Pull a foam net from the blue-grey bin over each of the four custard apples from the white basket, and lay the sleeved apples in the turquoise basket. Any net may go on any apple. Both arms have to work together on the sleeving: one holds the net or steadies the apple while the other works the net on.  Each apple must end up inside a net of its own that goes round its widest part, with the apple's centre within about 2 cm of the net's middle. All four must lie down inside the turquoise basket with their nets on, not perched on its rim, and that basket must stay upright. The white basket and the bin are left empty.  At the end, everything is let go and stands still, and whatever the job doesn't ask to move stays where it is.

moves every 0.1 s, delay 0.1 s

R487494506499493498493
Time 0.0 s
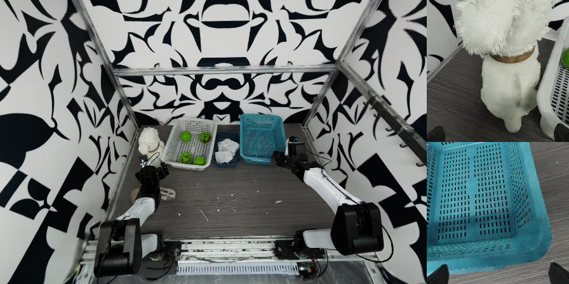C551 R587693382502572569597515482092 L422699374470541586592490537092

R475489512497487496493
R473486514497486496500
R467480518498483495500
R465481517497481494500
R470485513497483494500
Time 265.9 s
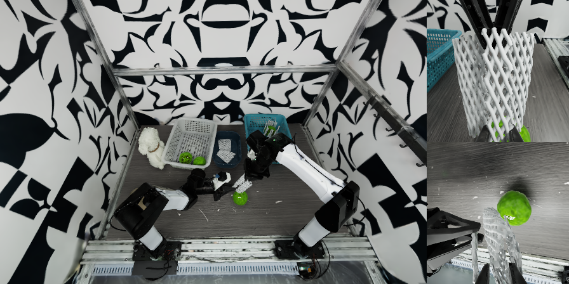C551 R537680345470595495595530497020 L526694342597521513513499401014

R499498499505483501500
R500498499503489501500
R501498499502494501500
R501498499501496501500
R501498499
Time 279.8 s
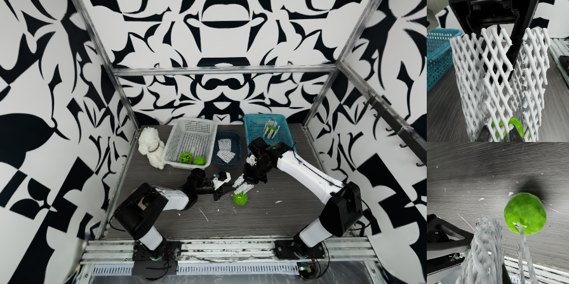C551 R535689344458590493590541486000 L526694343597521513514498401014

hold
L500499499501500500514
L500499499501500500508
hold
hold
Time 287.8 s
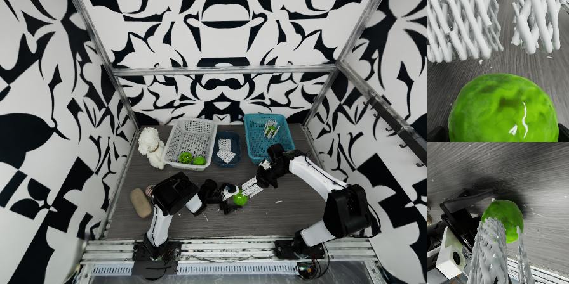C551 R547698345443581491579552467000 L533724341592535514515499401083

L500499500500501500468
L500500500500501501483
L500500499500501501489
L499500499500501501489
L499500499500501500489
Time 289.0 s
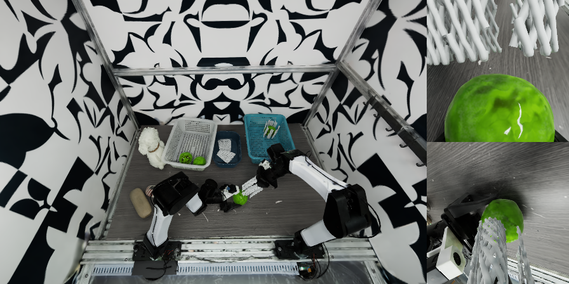C551 R547698345443581491579552468000 L534724340593536513514499401070

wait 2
R498505500500500500514
R496510501500500500508
R493512501500500500506
R492512503
R492510504505494500500
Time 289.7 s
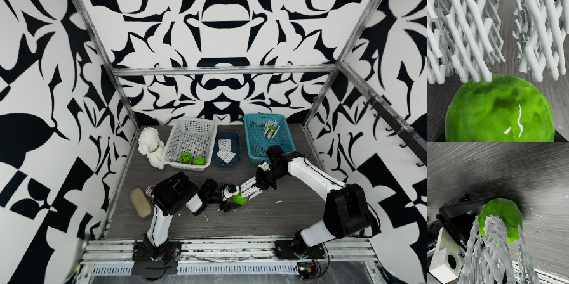C551 R546701344443581490580552469007 L534724340593536513514499401070

R493509504509489501500
R493508504513483501500
R494508503515480502500
R494507503516478502500
R494507503516477502500
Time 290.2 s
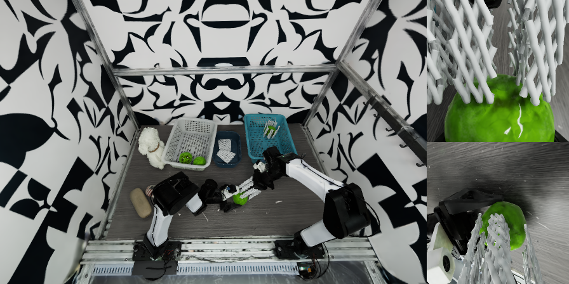C551 R543702344443581491582557491007 L534724340593536513514499401070

R494507502516477502500
R494508501516477502500
R494509500516476502500
R494509500517476502500
R494508501517476502500
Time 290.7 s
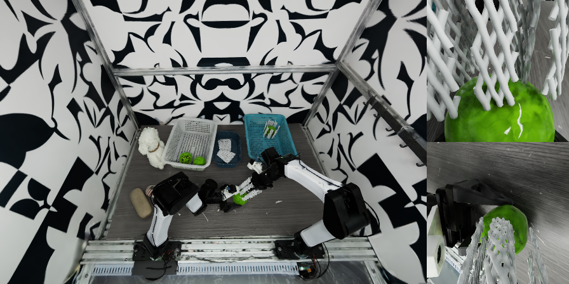C551 R542703344443581491578558525007 L534724340593536513514499401070

R495508501517476502500
R496507501512483501500
R497506501507489501500
R498505502503495500500
R498505502502497500500
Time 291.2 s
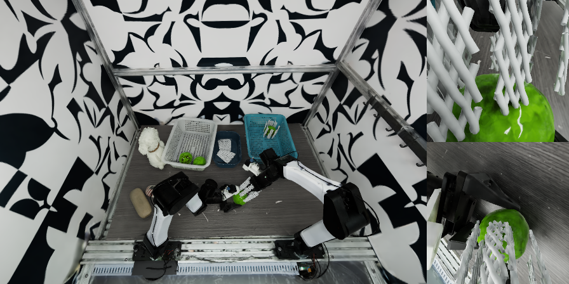C551 R541704343443582491570554548007 L534724340593536513514499401070

R498505502
R498505502
R498505501
R499504500
R500503499
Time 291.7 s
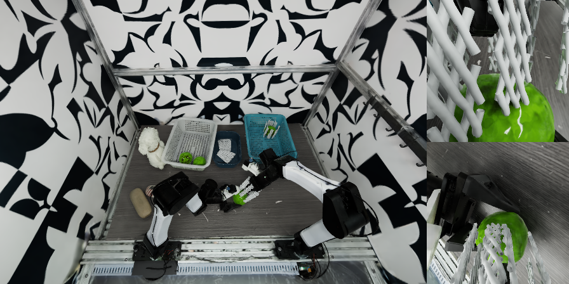C551 R540705344443582492569553549007 L534724340593536513514499401070

hold
hold
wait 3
R500500500494507499500
R500501500489514499500
R500501500485520498500
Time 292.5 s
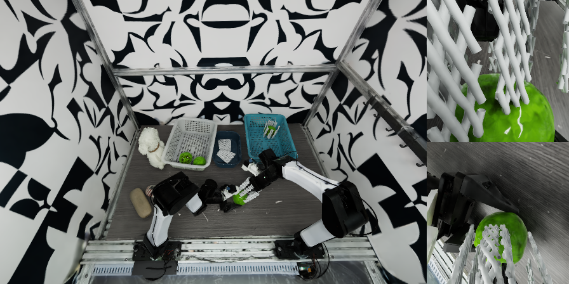C551 R540705344443582491571554545007 L534724340593536513514499401070

R500501500483524498500
R500501500482525498500
R500502500482526498500
R499503501482526498500
R498503501482527498500
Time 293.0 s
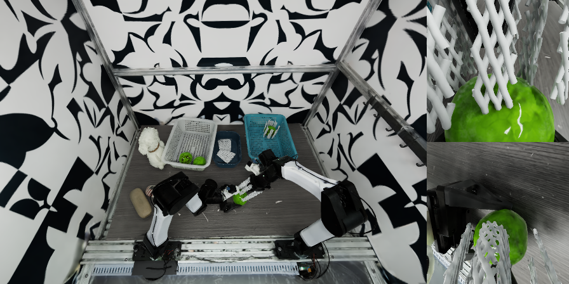C551 R541707343444582490581557513007 L534724340593536513514499401070

R498503502482527498500
R498503501482527498500
R498503500487520499500
R499503500491513499500
R499502499495507500500
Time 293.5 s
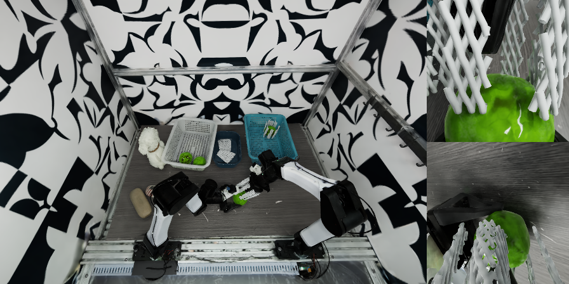C551 R540708344443582491582555482007 L534724340593536512514499401070

R499501499497504500500
R499501499498503500500
hold
hold
hold
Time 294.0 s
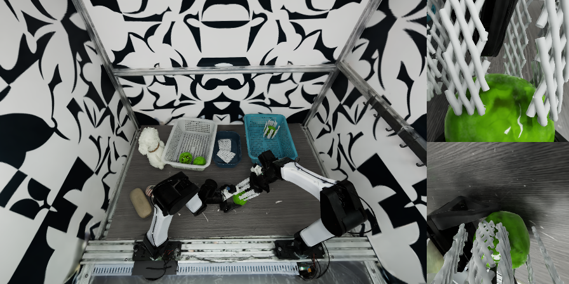C551 R540708344443582491581554478007 L534724340593536512514499401070

hold
hold
R499499500504493501519
R498499499508487503519
R499499500512482504511
